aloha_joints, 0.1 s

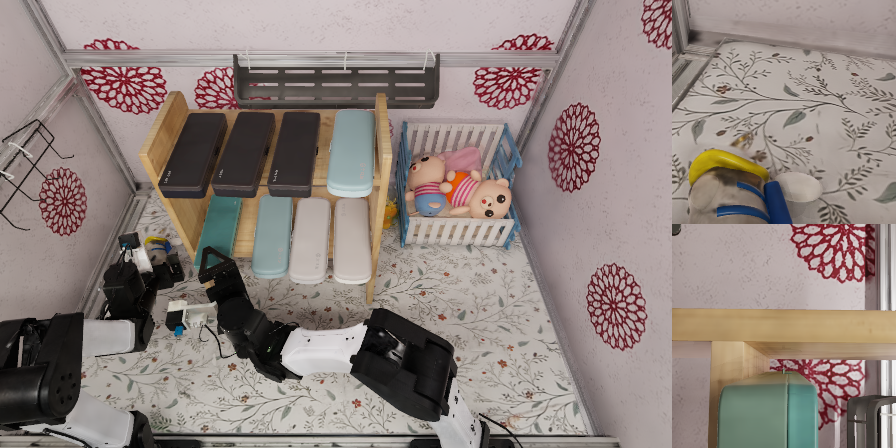R joints 68 116 71 44 38 -89, 299 176 232, 86 51 -1, 0 1 100, 91. L joints 7 90 24 49 -4 -2, 400 367 128, 94 19 -28, 20 -98 2, 91. Camera -127 -64 883, 64 0 -77, 0 -100 0
[0.125, 1.570, 0.416, 0.851, -0.078, -0.043, 1.00, 1.192, 2.032, 1.241, 0.762, 0.662, -1.553, 1.00]

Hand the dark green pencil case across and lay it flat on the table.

[0.125, 1.570, 0.416, 0.851, -0.078, -0.043, 1.00, 1.173, 2.071, 1.285, 0.753, 0.637, -1.560, 1.00]
